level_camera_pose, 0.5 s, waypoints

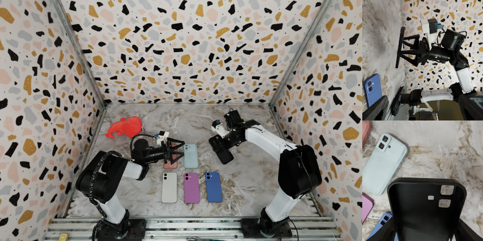R 204 791 490, -29 93 22, 82 13 56, 74. L 7 716 427, 97 0 24, 0 -100 1, 93. Camera 893, 1 77 64, 100 -1 0
R551698372471593522582513556074 L502679357597500524500400501093

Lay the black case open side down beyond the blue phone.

R540689372442573536580546538068 L502679357597500524500400501094
